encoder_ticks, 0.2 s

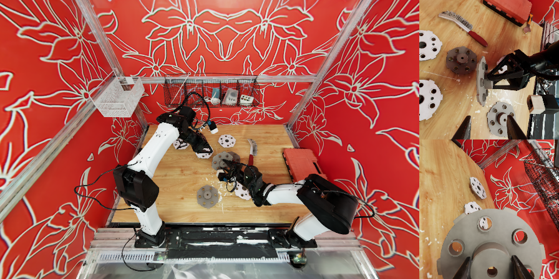R joints 44 96 28 55 1 -58, 314 -8 139, 72 66 -20, 48 -27 83, 42. L joints -20 105 107 -74 38 38, 334 72 256, 2 -67 -75, -90 -33 28, 35. Camera -60 64 791, 64 1 -76, 0 -100 -1
2549,3140,2371,2670,2062,1393,42,1818,3245,3268,1203,2481,2483,35

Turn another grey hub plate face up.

2548,3115,2368,2725,2054,1390,0,1818,3245,3268,1203,2481,2483,34
